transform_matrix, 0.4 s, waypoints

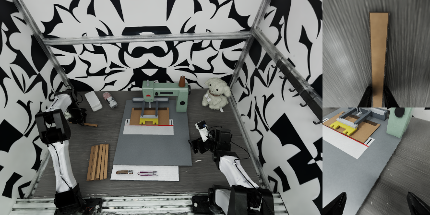R 295 -261 105, 71 39 -59, 48 -88 0, 89. L 469 424 13, 0 -1 -100, 98 -18 0, 15. Camera -132 -77 875, 64 0 -77, -2 -100 -2
right matrix: 0.514 0.484 0.708 0.295 0.280 -0.875 0.395 -0.261 0.811 -0.004 -0.585 0.105; gripper: 0.089
left matrix: 0.181 0.984 -0.004 0.469 0.984 -0.181 -0.006 0.424 -0.006 -0.003 -1.000 0.013; gripper: 0.015

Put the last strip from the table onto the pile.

right matrix: 0.512 0.484 0.709 0.295 0.280 -0.875 0.395 -0.261 0.812 -0.003 -0.584 0.105; gripper: 0.090
left matrix: 0.197 0.976 0.095 0.460 0.979 -0.200 0.022 0.420 0.041 0.089 -0.995 0.081; gripper: 0.011
